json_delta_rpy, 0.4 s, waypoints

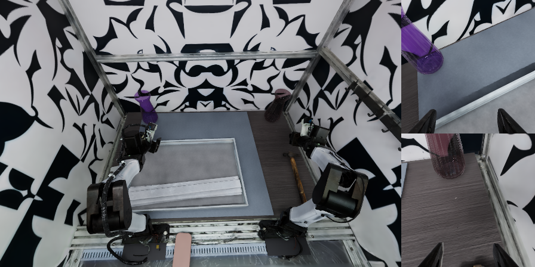R 418 -463 139, 77 -14 -62, -19 -98 -2, 52. L 429 300 149, 85 -21 -48, -35 -91 -23, 64. Camera -101 72 880, 60 -2 -80, -3 -100 0

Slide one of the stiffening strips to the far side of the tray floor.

{"right": {"position": {"x": -125.0, "y": 3.2, "z": -67.7}, "rotation": {"roll": 8.7, "pitch": 20.5, "yaw": 7.6}, "grip": 0.58}, "left": {"position": {"x": -107.0, "y": -71.9, "z": -40.1}, "rotation": {"roll": 6.5, "pitch": 18.4, "yaw": -23.5}, "grip": 0.70}}
